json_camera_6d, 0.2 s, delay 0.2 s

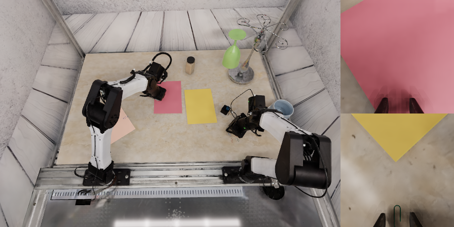R 290 71 866, -32 24 92, 63 -66 40, 28. L -62 -95 969, 18 19 97, 89 40 -24, 22. Camera 825, -2 -47 -88
{"right": {"position": [0.290, 0.071, 0.866], "rotation": [-0.701, -0.710, -0.063, 0.635, -0.663, 0.397], "gripper": 0.028}, "left": {"position": [-0.062, -0.095, 0.969], "rotation": [0.431, -0.897, 0.094, 0.885, 0.400, -0.237], "gripper": 0.022}}

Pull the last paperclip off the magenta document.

{"right": {"position": [0.291, 0.061, 0.863], "rotation": [-0.706, -0.702, -0.096, 0.634, -0.686, 0.356], "gripper": 0.029}, "left": {"position": [-0.067, -0.070, 0.985], "rotation": [0.442, -0.880, 0.173, 0.885, 0.397, -0.242], "gripper": 0.022}}
